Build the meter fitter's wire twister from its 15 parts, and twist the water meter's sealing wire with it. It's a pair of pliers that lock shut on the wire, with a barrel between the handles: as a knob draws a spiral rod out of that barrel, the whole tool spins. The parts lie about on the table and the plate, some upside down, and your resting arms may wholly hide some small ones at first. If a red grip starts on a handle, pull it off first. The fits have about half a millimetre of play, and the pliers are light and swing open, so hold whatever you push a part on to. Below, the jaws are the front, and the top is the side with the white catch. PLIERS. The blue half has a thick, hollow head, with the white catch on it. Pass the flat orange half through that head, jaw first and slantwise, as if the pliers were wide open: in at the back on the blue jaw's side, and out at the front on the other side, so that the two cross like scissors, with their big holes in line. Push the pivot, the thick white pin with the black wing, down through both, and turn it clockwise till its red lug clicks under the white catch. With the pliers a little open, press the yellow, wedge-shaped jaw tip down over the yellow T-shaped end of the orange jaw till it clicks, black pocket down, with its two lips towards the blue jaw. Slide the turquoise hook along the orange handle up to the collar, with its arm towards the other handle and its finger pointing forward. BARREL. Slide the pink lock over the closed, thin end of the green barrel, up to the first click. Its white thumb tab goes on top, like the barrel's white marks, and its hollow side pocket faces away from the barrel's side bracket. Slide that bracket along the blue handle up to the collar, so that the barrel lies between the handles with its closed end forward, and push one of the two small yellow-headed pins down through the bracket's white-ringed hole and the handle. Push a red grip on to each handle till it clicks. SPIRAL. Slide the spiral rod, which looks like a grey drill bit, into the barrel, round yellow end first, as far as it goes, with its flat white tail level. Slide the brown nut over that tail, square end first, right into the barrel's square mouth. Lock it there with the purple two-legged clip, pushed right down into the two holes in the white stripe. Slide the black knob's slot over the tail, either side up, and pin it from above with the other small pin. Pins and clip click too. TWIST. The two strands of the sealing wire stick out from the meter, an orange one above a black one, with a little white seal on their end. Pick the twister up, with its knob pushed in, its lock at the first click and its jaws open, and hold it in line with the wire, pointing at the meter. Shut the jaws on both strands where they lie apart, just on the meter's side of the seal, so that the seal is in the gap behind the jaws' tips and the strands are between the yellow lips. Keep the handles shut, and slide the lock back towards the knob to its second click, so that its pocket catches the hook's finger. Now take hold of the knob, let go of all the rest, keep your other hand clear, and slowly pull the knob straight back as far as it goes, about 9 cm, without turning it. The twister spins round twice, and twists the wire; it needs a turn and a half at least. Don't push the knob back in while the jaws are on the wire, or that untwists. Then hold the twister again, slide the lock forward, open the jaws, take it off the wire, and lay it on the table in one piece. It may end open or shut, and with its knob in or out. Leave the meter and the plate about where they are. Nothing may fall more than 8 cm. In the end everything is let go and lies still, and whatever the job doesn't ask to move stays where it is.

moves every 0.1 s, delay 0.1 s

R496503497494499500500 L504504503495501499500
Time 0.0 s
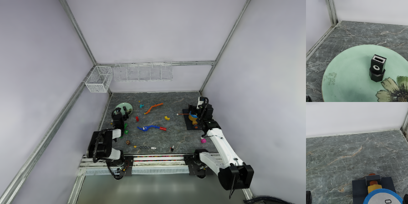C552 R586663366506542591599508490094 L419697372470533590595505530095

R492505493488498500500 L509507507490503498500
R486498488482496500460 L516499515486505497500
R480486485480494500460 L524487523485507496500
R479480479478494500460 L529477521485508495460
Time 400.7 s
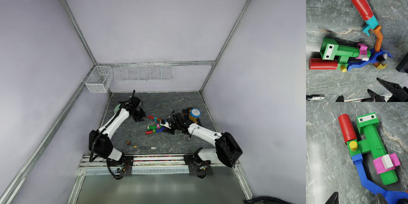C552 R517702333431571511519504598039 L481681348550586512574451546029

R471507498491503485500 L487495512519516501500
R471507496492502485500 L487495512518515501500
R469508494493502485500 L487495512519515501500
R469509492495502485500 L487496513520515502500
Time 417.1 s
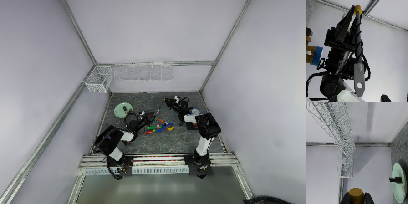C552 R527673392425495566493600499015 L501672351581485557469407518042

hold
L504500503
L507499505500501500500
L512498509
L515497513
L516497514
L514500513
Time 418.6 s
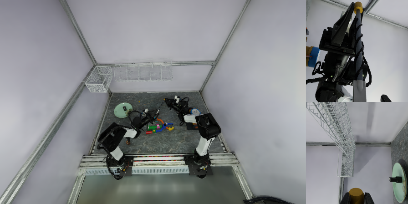C552 R527673392425496566493600499015 L508671356582485555470407519042

L504499506
L504499506
L504499506
L504499505
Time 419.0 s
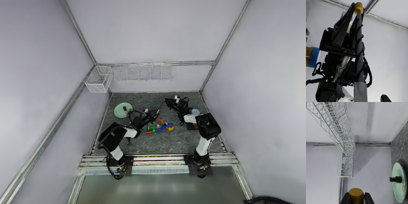C552 R527673392425496566493600499015 L509671357582484555469407519042

L502499503
hold
hold
L500500500500500500460
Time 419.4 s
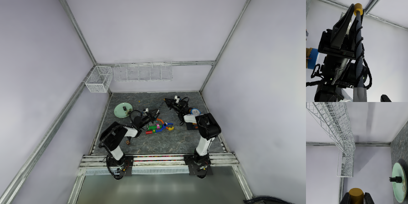C552 R527673392425496566493600499015 L509671358582484555469407519042

L500500500500500500460
L500500500500500500481
L500500500500500500488
L500500500500500500488
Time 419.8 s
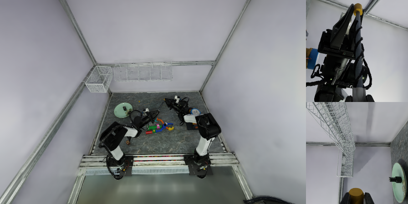C552 R527673392425496566494600499015 L509671358582484555469407519013

L500500500500500500488
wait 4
R500500500500500500518
R500500500500500500518
R500500500500500500515
hold
hold
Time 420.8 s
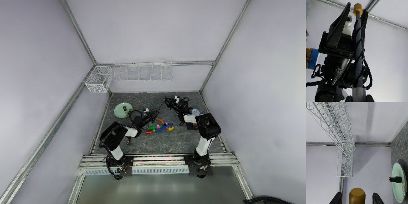C552 R527673392425496566494600499032 L509671358582484555469407519013

hold
R501500499
R501499498
R508500491
R514502485501499499500
R519508479501499495500
R522512477502499492500
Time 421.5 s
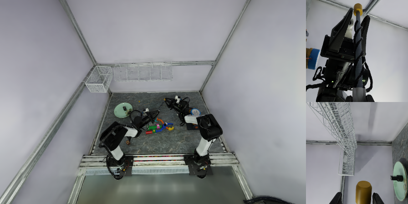C552 R529672388425495566494600500032 L509671358582484555469407519013

R511512482506499485500 L499506503501500506490
R498514488508498479500 L499513507501499512490
R487517492509497475500 L495516512502499519490
R484519493509497473500 L491516514503499523490
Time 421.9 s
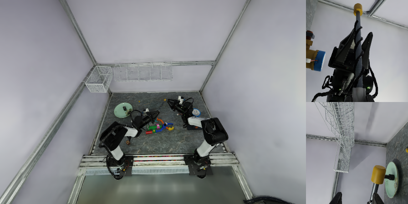C552 R533671384425500566508599510032 L510675359583492556478404520013

R481516493511495473500 L485511514504500525490
R482512492512495473500 L483510511505501526490
R485513491512494473500 L481511506504503527490
R485515490512494473500 L479514502503505528490
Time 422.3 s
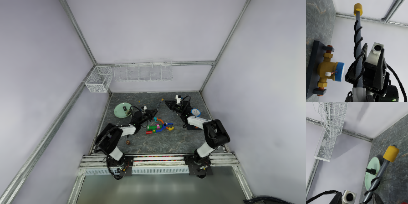C552 R526671381422510561530593523032 L505677364581509558501401515013

R487517489511493473500 L475514497501507528490
R487519487511493473500 L473512493501509528490
R488520485510492473500 L471510486500511527490
R489520484510491473500 L469509480499512526490
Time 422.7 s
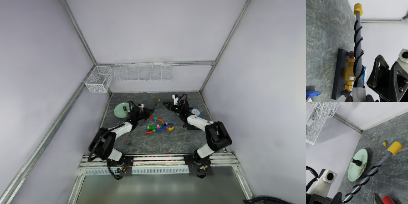C552 R522673378420521557547580537032 L497678366578529555527405512013

R490521483510490474500 L468507472498514524490
R491523483510489474500 L467504466497515522490
R492525481509488474500 L468500461497515519490
R492526480509487474500 L469496457496516517490
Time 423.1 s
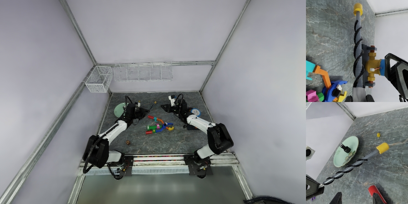C552 R519676373421533552559562551032 L487677360574546548549413507013

R494526479509485475500 L475494460497514513490
R494527478509484475500 L481493465497512509490
R496528477508484476500 L490497475497508505490
R496529475507483476500 L495498484497505501490
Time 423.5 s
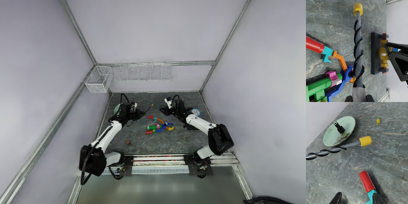C552 R516681367422545544562543566032 L480674353572555542560420502013

R497529474506482477500 L498498490498504499490
R498529475506481477500 L499496493499503498490
R499531474506480478500 L499495494499502498490
R499534473505480478500 L500495494499502498490
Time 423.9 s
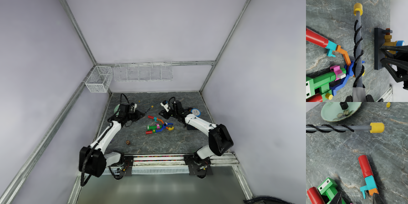C552 R515685361425556535556524580032 L480675351572556540561421502013

R500537472503479478500 L500495494499502498490
R501539472502478479500 L500494495500502498490
R503541472502478479500 L500494496
R504544470500477479500 L500495497
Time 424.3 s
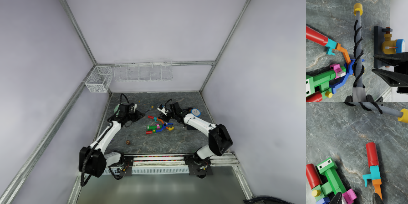C552 R514690355429566526541508591032 L480674351573556539560420502013

R505544469499476479500 L500497498
R506542469499476480500
R507541468499476481500
R509540468498477482500
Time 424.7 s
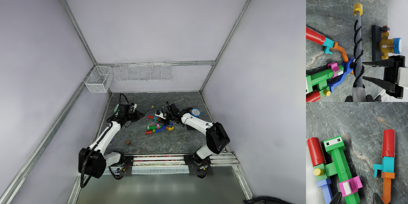C552 R514697348436575515521498598032 L480673350574555539559419501013

R508534473497481485500
R509531477496484487500
R509528478495486488500
R508527479494488489500
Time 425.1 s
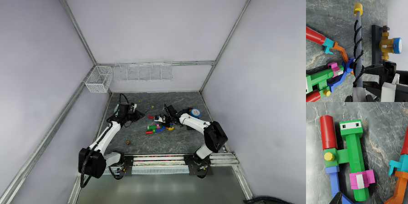C552 R514702344441581507504494600032 L480673350574555539559419501013

R508526479494489490500
R508525480493490490500
R508523483493493491500
R507523482493493491500
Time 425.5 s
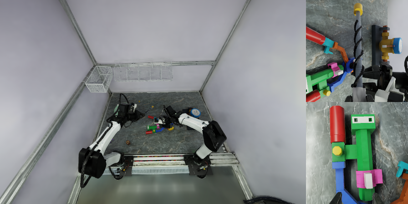C552 R514704341444583503495493600032 L480673350574555539559419501013

R507523481493493491500
R507523481492493492500
R508522484492495492500
R508520486492497493500
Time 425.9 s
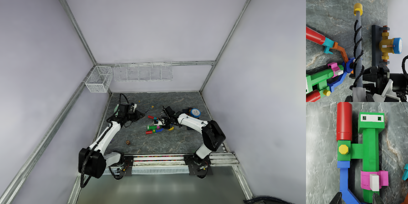C552 R514705340446584501490492599032 L480673350574555539559419501013

R507518487492498493500
R507518487492498493500
R507518487492499494500
R507516488493499494500
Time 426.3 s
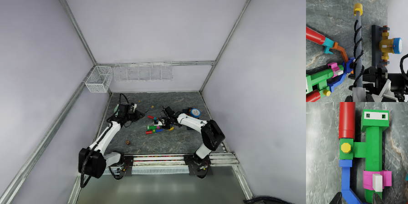C552 R515708339448585498488495599032 L480673350574555539559419501013

R505510491495499496500
R504506493496499498500
R502503496
hold
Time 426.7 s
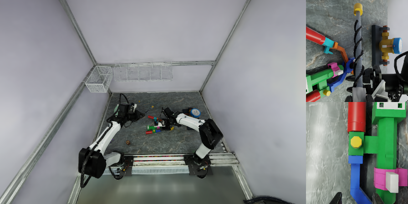C552 R516710336451587494487499599032 L480673350574555539559419501013

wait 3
R496504501500501501500
R492507502
R489512501
R487514500
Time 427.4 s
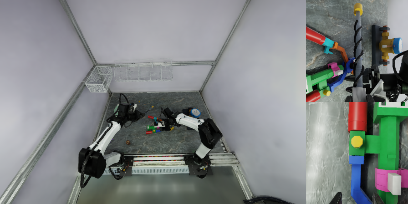C552 R515712336451587493487500599032 L480673350574555539559419501013

R488513500
R492510500
R494509500
R495509500
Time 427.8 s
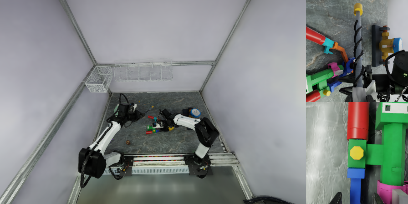C552 R512715336451587493486500599032 L480673350574555539559419501013

R495510500
R496510499
R497509499500501500500
R497509499
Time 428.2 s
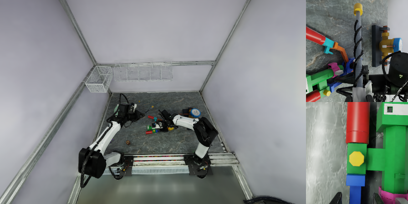C552 R511717336450587493486500599032 L480673350574555539559420501013

R498507499
R499506499
R499504499
R500503500
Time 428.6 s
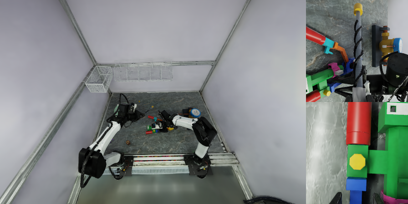C552 R510718336450587493486500599032 L480673350574555539559420501013

R500503499
R500503499
R500503499
hold
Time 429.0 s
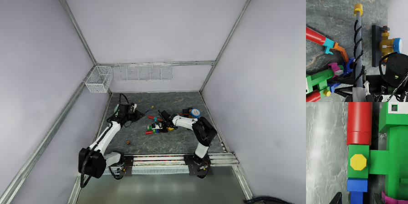C552 R510719335450586493486500599032 L480673350574555539559420501013

hold
hold
hold
hold
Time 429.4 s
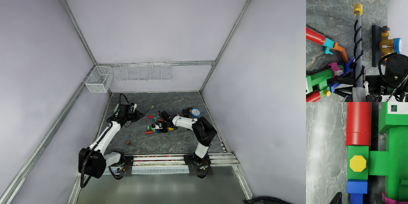C552 R510719335450586494487500599032 L480673350574555539559420501013

hold
R500500500500499499468 L498504500502503502490
R500500500500499499468 L497507500505506504490
R502494498499499499487 L494512499509512508490
R503487496498499498489 L492518498511516510490
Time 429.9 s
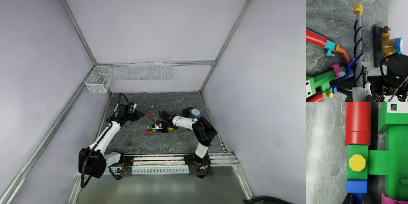C552 R510719335450587494487500599011 L478674351573555540562422494013

R506476494498499498489 L491522495512520511490
R509464493498499499489 L492522492513522511490
R520460491 L494521489513523510490
R530459489501499501490 L494521487513524509490
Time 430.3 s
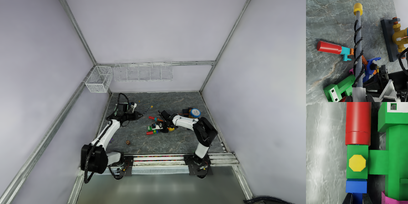C552 R513716332455588489487505599011 L474679352572559537569433473013

R525465493502499503490 L497518487508519506490
R530473494502499503490 L497519486507519506490
R533478493502499503490 L497520484507520505490
R529481493502498504490 L498518485506517504490
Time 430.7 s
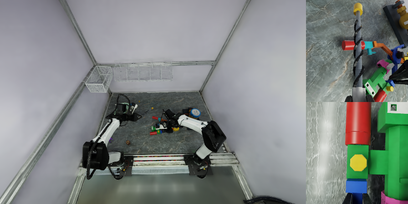C552 R524710329456589489489506599011 L471683352572561533568444453013

R528482504504498506490 L496520484507519503490
R526486515507497508490 L496521482508521503490
R518496527508496509490 L494524482510523503490
R508503532508495509490 L495525480510524502490
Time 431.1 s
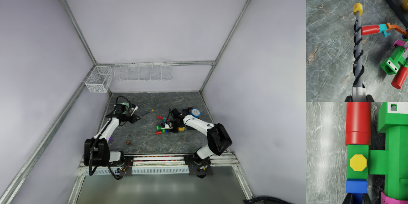C552 R536711334456590493492504600011 L467690350573563528562457434013

R496500525507494509490 L499518481507519500490
R491503519506494509490 L500517480508520499490
R488500515506496509490 L499519479509521498490
R488499512505497509490 L497524478510523497490
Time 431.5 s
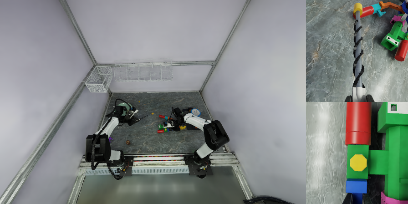C552 R537715337456590493489503599011 L465694349574562525553469421013

R491501508503498508490 L497526477511523496490
R492498505502498508490 L498525476513524495490
R493494504502498507490 L499522475515523494490
R494492504502498507490 L499521476516522492490
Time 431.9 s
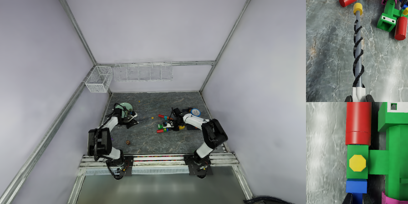C552 R536717338455589493488502599012 L461703346577561519536483408013

R494492503502498506490 L500520476516521491490
R494492503501498506490 L504520479513518490490
R494492503501499506490 L508518482510514490490
R495492503501499506490 L510511485506510491490
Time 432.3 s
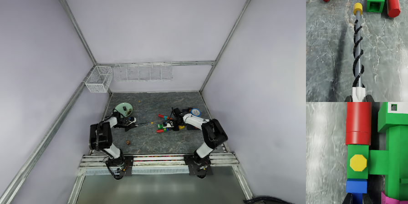C552 R536717338454588493488501599012 L459712343581557515519500402013

R496493503501499504490 L512507488502505491490
R496494503502499503490 L514504490498503491490
R497495503 L515504489495501491490
R498496503 L515504489493501492490
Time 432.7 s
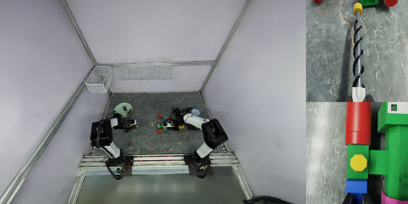C552 R535716338451587493487501599012 L459715343582555517515508401013

R498496503 L516503488491501492490
R499496502 L518502487490501491490
R499496502 L519501485489500491490
R499497502 L518500484489500491490
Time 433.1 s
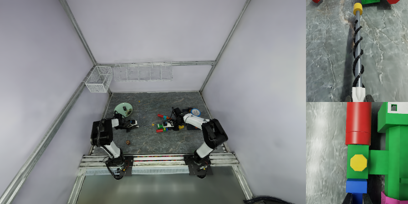C552 R535716338451587493487501599012 L461717343582555517514509401013

R499497502 L515498485489500492490
R499497502 L512496487490500492490
R499497502 L510496487490501492490
R499497502 L510496486490501492490
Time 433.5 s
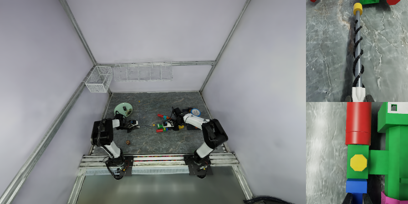C552 R535716338450587493487500599012 L462717343582555517515508401013

R500498502 L510496485490501492490
L509497487491501493490
L507498489493501495490
L504499492495500497490
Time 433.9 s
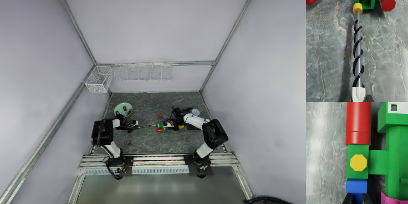C552 R535716339450587494487500599012 L464716341585551513514502401013

L502500495497500499490
L500500498
hold
hold
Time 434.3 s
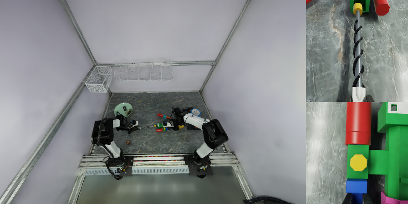C552 R535715339450587494487499599012 L465716339586550511514498401013

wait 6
L501501501
L502501501
L503502501499499500490
L504503500
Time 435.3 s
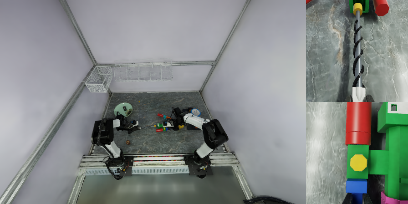C552 R535715339450587494487499599012 L466716340586550511514498401013

L504504498
L504504497498500500490
L502502499
hold
